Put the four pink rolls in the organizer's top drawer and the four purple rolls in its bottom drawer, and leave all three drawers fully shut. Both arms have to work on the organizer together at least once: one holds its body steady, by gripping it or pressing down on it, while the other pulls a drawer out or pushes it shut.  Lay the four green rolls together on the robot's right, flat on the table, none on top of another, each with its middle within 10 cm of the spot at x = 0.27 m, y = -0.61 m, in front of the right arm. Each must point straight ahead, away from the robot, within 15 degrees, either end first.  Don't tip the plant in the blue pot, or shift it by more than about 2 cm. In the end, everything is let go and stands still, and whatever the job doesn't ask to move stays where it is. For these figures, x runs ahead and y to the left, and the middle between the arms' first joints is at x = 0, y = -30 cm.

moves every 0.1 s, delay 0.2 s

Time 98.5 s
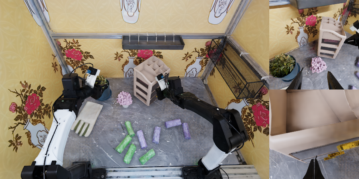C549 R540672400457555571585499552000 L462635378551535579584500446045

hold
R501501502
R501501502
hold
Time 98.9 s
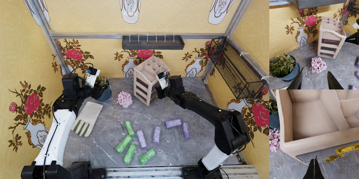C549 R539669400454553572585501553000 L462635378551535579584500446045

hold
hold
hold
R500503500
R501504500
